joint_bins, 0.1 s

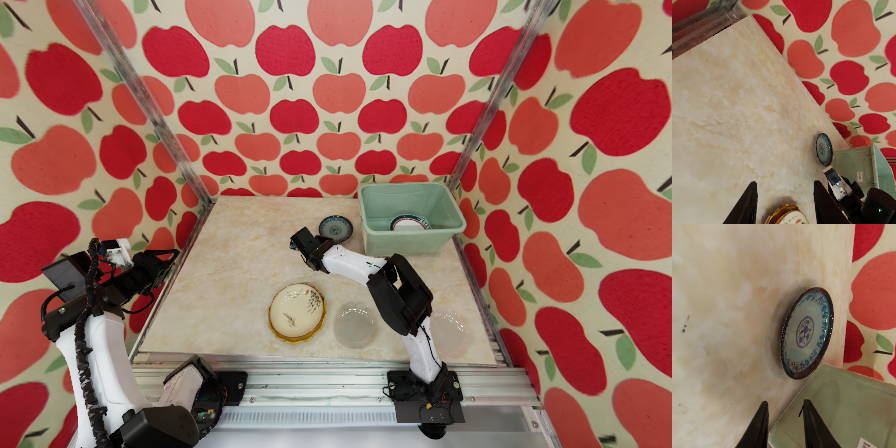R joints 45 119 87 -25 37 -43, 423 -19 84, 72 -13 -68, 66 -17 73, 26. L joints 43 53 57 -45 43 -26, 263 385 266, 86 -14 -49, 32 -60 73, 40. Camera -53 -54 793, 63 0 -77, 0 -100 0

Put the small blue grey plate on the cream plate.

127 129 128 129 128 127 72 128 128 128 128 128 128 110
